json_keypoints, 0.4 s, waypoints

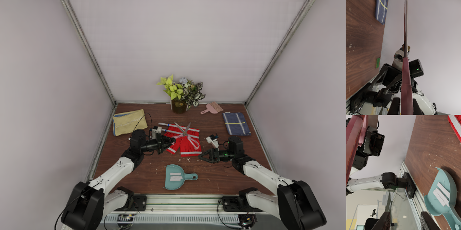R 199 -87 167, 3 98 -20, 23 -20 -95, 33. L 258 63 237, 29 -95 -14, 17 -9 98, 9. Camera -98 64 895, 63 0 -78, 0 -100 0
{"right": {"points": [196.2, -205.1, 190.9, 193.1, -82.3, 192.6, 205.4, -92.6, 142.4]}, "left": {"points": [223.3, 176.7, 253.0, 260.4, 61.7, 250.9, 255.5, 64.3, 222.4]}}

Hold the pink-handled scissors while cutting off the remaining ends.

{"right": {"points": [198.9, -232.7, 202.0, 218.2, -113.6, 227.9, 215.7, -114.6, 170.5]}, "left": {"points": [223.0, 178.1, 243.6, 259.5, 63.6, 236.4, 256.0, 65.4, 216.9]}}
